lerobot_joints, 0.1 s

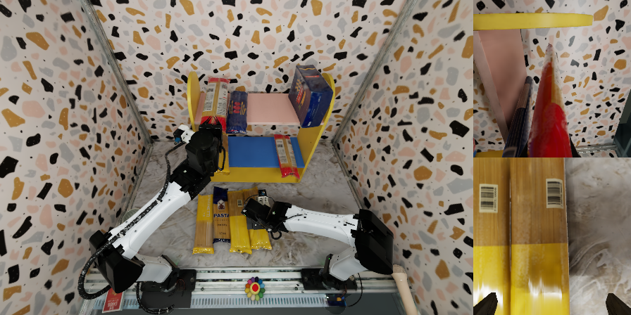R joints 60 89 59 -45 23 54, 211 -60 82, 45 1 -89, 6 -100 2, 95. L joints -38 79 81 4 -37 -86, 393 127 462, 100 -2 8, -8 -1 100, 18. Camera -126 59 880, 65 -2 -76, -1 -100 1
{"right_j1.pos": 60.4, "right_j2.pos": 89.3, "right_j3.pos": 58.6, "right_j4.pos": -44.5, "right_j5.pos": 22.6, "right_j6.pos": 53.9, "right_grip.pos": 100, "left_j1.pos": -37.7, "left_j2.pos": 78.7, "left_j3.pos": 80.6, "left_j4.pos": 3.7, "left_j5.pos": -36.5, "left_j6.pos": -86.3, "left_grip.pos": 19}

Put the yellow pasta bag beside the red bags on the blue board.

{"right_j1.pos": 59.9, "right_j2.pos": 93.8, "right_j3.pos": 54.3, "right_j4.pos": -35.0, "right_j5.pos": 22.1, "right_j6.pos": 51.7, "right_grip.pos": 100, "left_j1.pos": -32.9, "left_j2.pos": 79.8, "left_j3.pos": 78.0, "left_j4.pos": 4.7, "left_j5.pos": -31.8, "left_j6.pos": -87.2, "left_grip.pos": 0}
